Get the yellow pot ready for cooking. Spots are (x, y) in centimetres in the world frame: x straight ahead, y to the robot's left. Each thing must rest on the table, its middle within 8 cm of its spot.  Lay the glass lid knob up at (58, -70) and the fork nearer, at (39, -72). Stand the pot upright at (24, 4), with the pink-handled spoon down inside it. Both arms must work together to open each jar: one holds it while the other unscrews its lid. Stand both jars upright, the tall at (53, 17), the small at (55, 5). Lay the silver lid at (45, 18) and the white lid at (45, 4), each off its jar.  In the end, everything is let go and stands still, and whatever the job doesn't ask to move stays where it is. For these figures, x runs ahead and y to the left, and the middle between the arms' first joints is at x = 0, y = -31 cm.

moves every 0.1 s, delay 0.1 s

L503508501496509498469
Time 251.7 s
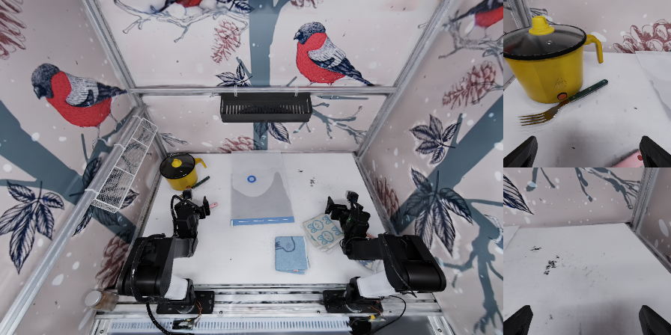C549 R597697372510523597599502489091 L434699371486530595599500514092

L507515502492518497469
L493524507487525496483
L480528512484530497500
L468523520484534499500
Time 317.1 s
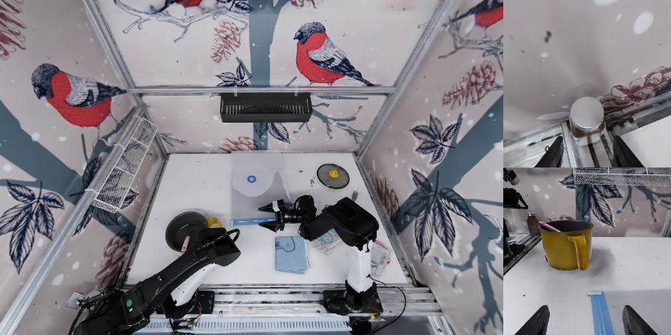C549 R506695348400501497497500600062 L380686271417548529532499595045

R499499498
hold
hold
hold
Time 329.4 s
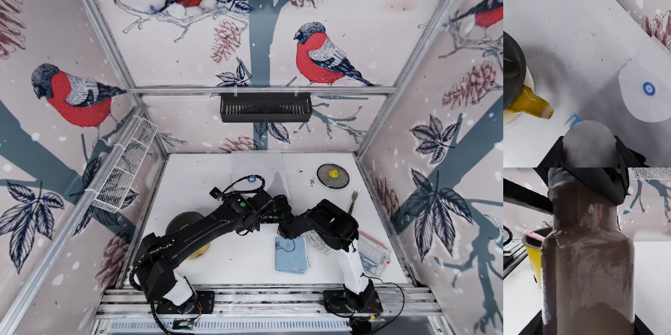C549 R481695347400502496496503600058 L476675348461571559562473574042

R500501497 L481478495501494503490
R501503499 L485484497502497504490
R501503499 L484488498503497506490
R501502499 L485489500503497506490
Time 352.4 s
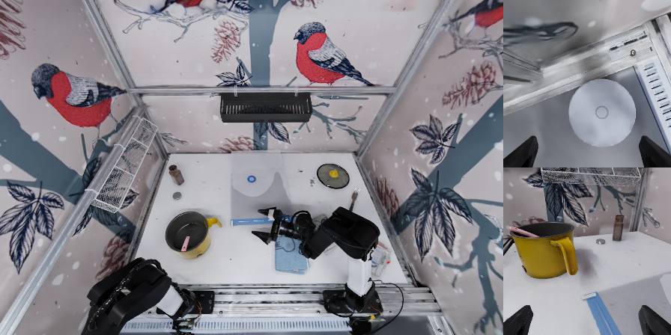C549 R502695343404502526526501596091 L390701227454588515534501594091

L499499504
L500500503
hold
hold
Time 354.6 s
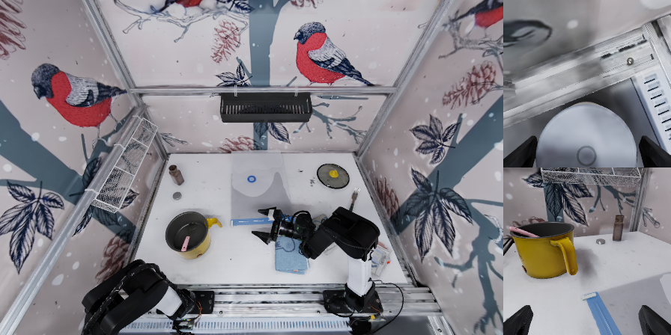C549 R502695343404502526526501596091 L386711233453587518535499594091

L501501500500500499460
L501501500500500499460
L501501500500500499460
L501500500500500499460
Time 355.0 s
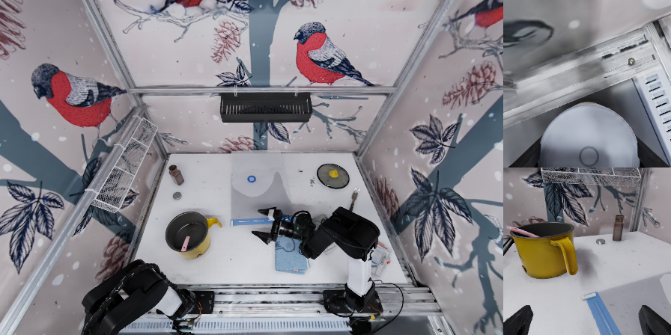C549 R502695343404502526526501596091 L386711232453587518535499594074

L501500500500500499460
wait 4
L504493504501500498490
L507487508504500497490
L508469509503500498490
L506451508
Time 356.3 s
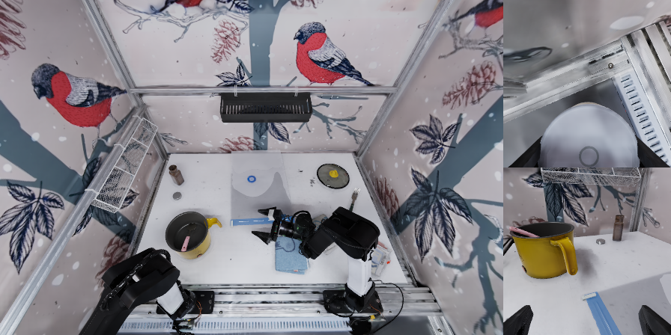C549 R502695343404502526526501596091 L389696237454587518539501592074

L517464585497537518490
L517469588497541518490
L513476589499546515490
L512481588500549513490
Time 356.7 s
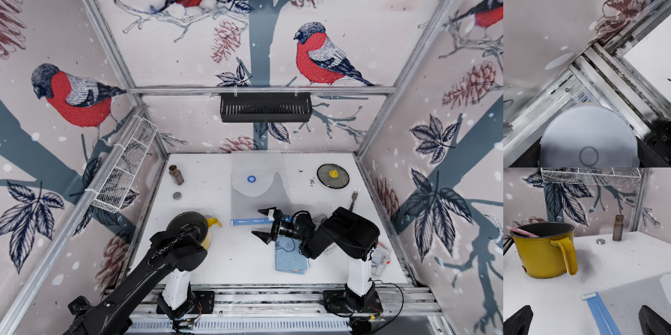C549 R502695343404502526526501596091 L393686261451582529568515572074

L513486587503551508490
L515488585504551504490
L520484583504549501490
L522477580503547499490
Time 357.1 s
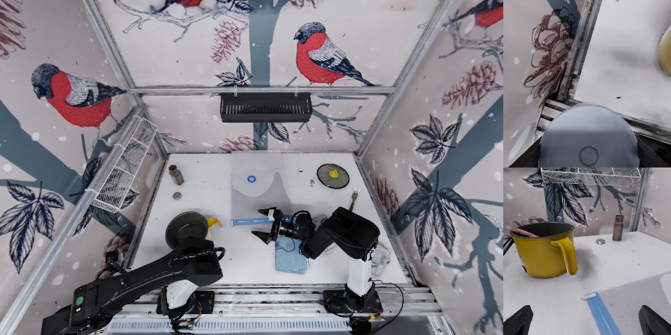C549 R502695343404502526526501596091 L398684288472581552596519521074

L528470574501543498490
L534469569500540497490
L546472562497537496490
L553473556496535495490
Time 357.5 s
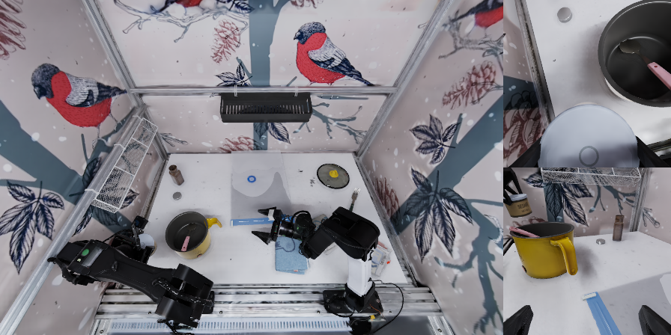C549 R502695343404502526526501596091 L408677315507582557592516465074

L560475550496534493490
L564477546496534491490
L570483540497534487490
L575487536498534484490
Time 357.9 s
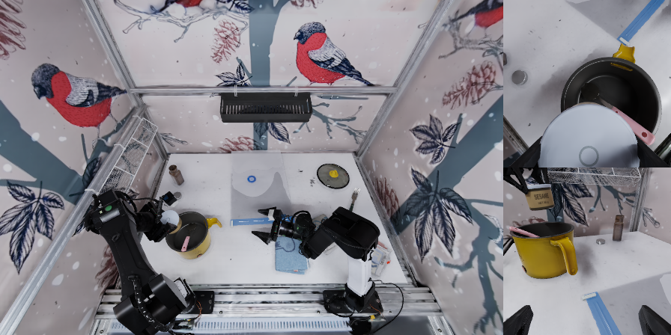C549 R502695343404502526526501596091 L428671333536583542567507426074

L579493529499534478490
L583495524500534474490
L581500521502532472490
L580502521505532472490
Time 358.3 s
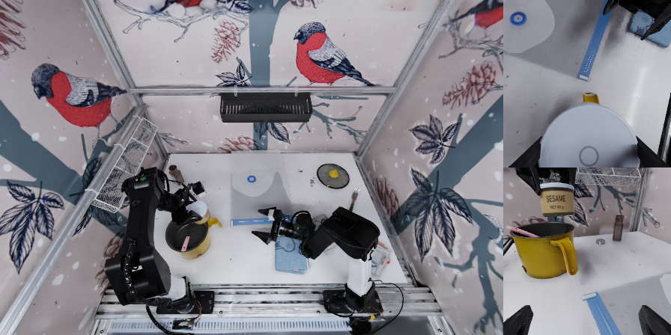C549 R502695343404502526526501596091 L452674343562577515534491406074

R500501500 L570509520507526475490
R500502501499501499500 L561514520508520479490
R492503504 L545517513507511484490
R484504506498501499500 L533520506504505487490
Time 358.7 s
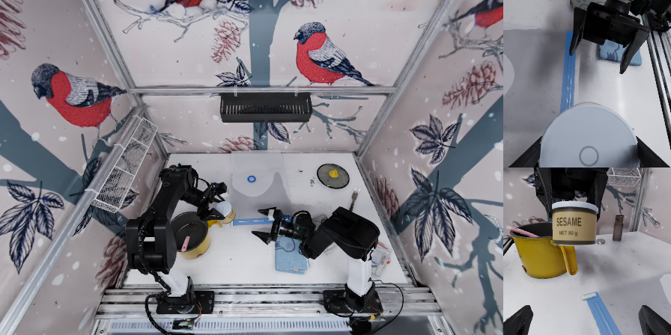C549 R502695343404501526526501596091 L473682347576565493504485401074

R469505510 L521515502502501490490
R458507511497501498500 L515508504502499492490
R454507511497501497500 L510498505502498493490
R456507511497501497500 L508493504502498493490
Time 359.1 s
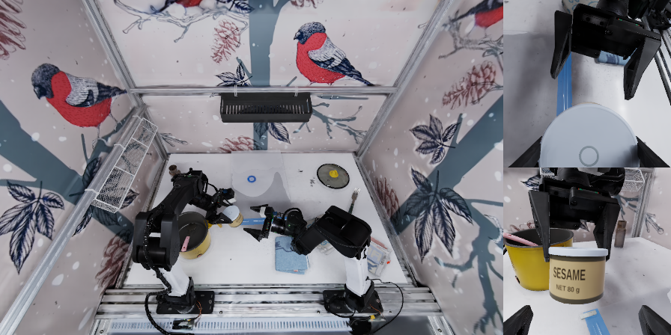C549 R492693346403499525525499597091 L479690347578562491499486401074

R468508509497501497500 L506491503501498493490
R477510507496502497500 L506491501500499493490
R489511504496502496500 L506490500500499493490
R494510502496501497500 L506490499500499493490
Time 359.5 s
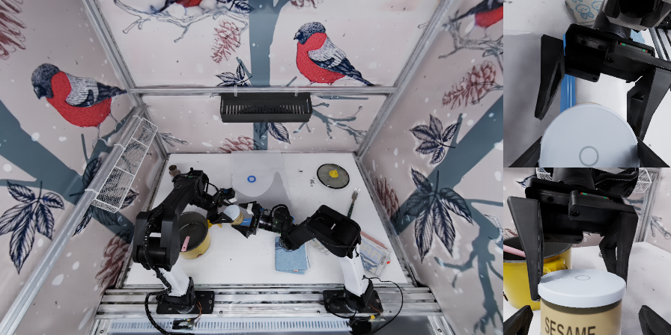C549 R482693348403499525525499597091 L479691348578562492500487401074

R497508500497501497500 L505491499500500494490
R498507500498501498500 L503493499500500495490
R498506500498501498500 L502494500501500497490
R498506500 L500496500
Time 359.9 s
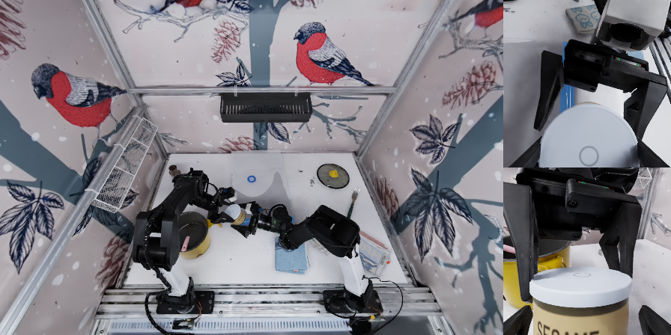C549 R481694349403500525525500597091 L480689348581558492500486401074

R498505499 L500498499
R498504499
R499502500
R499500500
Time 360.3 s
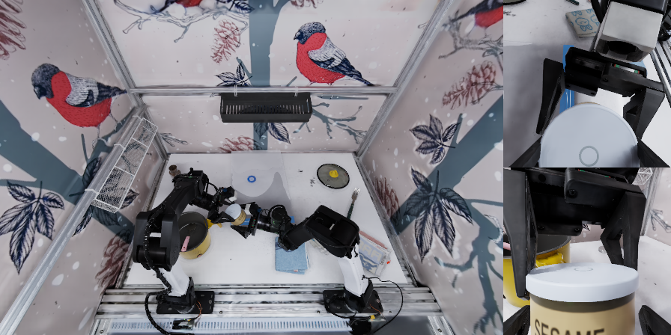C549 R481695348403502526526501597091 L481689348582557492500486401074

hold
hold
hold
hold
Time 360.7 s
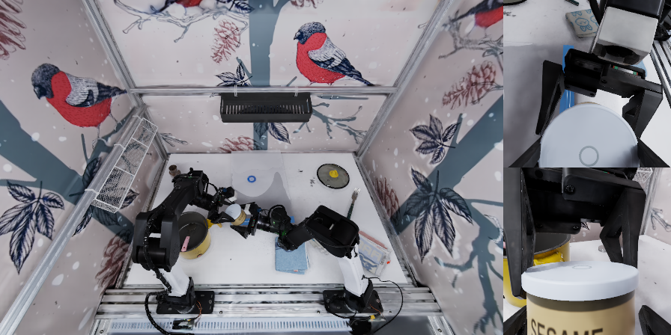C549 R481696349403502526526501597091 L481688348582557493500487401074

hold
R500499500500500500460
R500499500500500500460
R500499500500500500460
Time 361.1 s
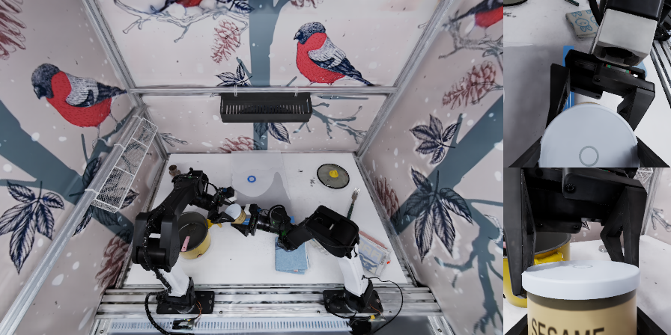C549 R480696348403502526526501597071 L481688348582557493500487401074

R501499501500500501460
R501499501500500500460
R501499501500500500460
hold
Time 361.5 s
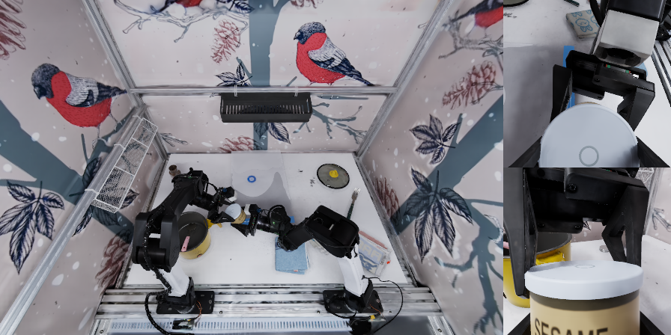C549 R480696348403502526526501597070 L481688348582557493500487401074

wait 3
L498501505499493502490
L498502510499487503490
L497502510494475505490
R501499503 L497502512488466506490
R501499504 L496503514483458508490
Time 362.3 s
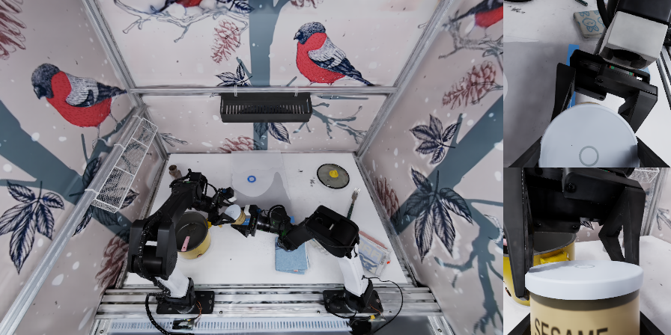C549 R480696347403502523523501597070 L481688347582557498508486401074

R501499506500504500490 L495505516479453509490
R502501506499504500490 L493507515476448509490
R502501506499504500490 L491508514474444509490
R502501505499503500490 L489509511472440509490
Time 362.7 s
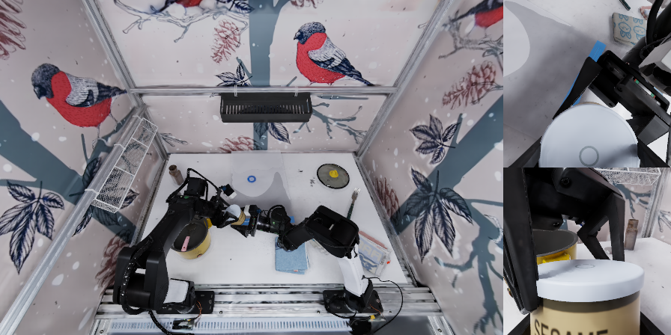C549 R480695347402501522522501598070 L480687347573565521550471418074

R502502505500503499490 L488510508470436509490
R502502504 L487510505468433509490
R502502503 L486510501468431508490
R501500502 L487506501468432507490
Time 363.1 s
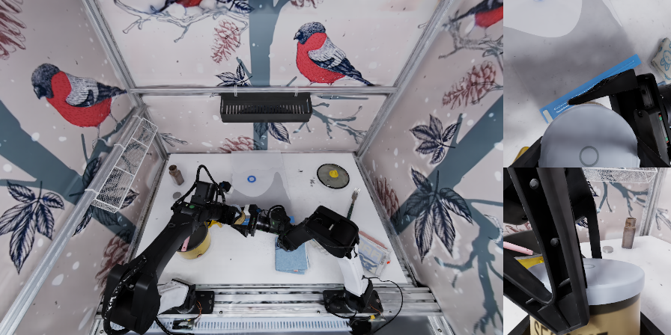C549 R480695347403502524524502597070 L480688348550578537585461465074

R501500502 L489504500469432506490
R502499502 L491504500472440505490
L493504497476448505490
L489493498484463503490
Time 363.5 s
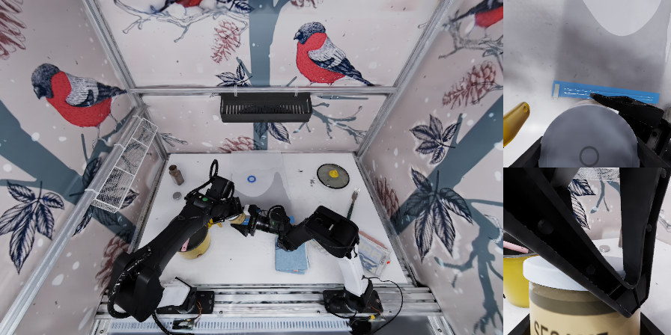C549 R480696349404503527527502596070 L479687349524590536590465527074

R498497495502497501490 L486485501490474502490
R497502494505498498490 L483484502493480502490
R497502493503497499490 L484486505496487503490
R496498490501495501490 L488493509499491504490
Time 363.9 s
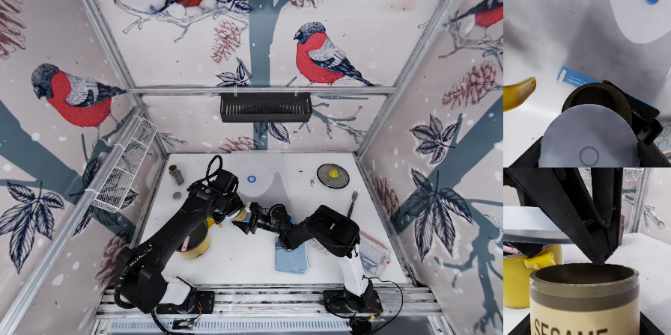C549 R482696351405504530530501595070 L478682347519594530581468549074

R496496489500494502490 L491499510500494504490
R496496490499495503490 L494502511501495504490
R497496491499496503490 L495502512502496503490
R498497494499497502490 L496501513503496503490
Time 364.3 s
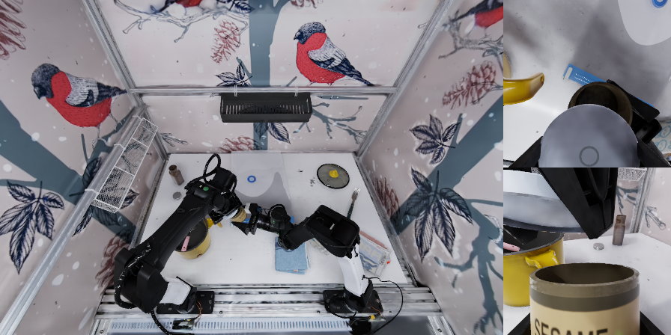C549 R481696351404504529529500596070 L477681346518595527580470552074

R499498496499498502490 L496500514503496503490
L496500513503496503490
L497498511503497502490
L499498507503498500490
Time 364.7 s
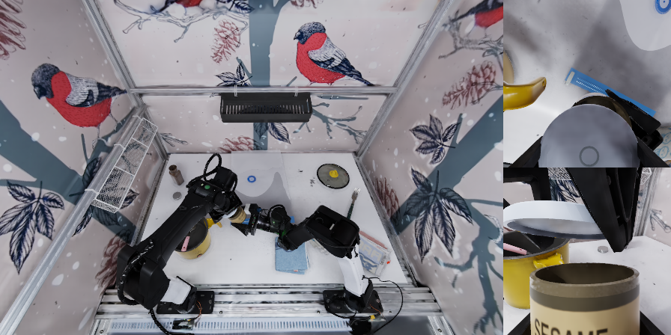C549 R481695349404502526526501596070 L476682348514595528580472554074

R500502501 L500498505
R500503501 L501498502
R500503501
R500502501
